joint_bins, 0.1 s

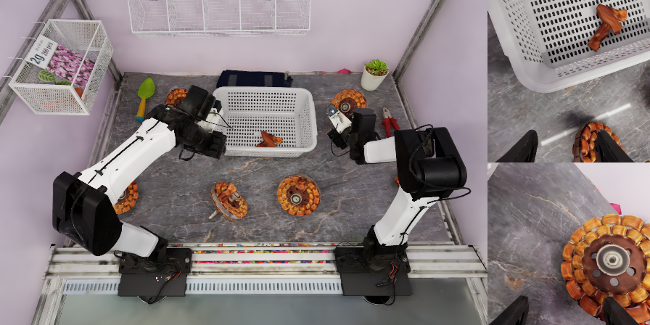R joints 4 102 40 29 1 -39, 445 -284 62, 84 2 -54, 37 -75 54, 64. L joints -28 79 68 -54 4 -9, 279 139 171, 32 -26 -91, -37 -92 14, 52. Camera -189 42 872, 51 1 -86, 0 -100 -2

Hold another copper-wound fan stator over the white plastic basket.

129 123 133 117 126 132 123 126 121 122 125 120 126 146
